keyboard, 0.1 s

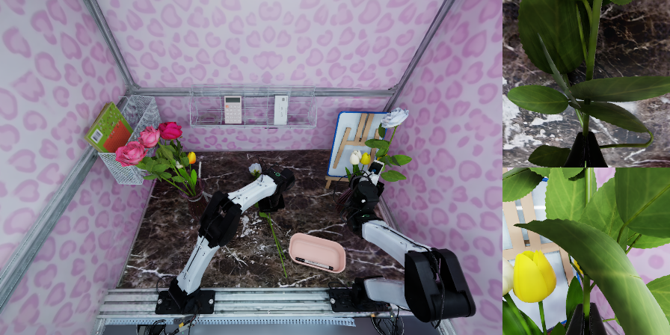R 451 619 479, 64 -2 77, 76 -8 -64, 4. L 71 828 434, -3 100 5, 100 3 9, 4. Camera 885, -1 77 63, 100 1 0

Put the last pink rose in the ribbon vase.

R> x4 L> d1 r1 x4
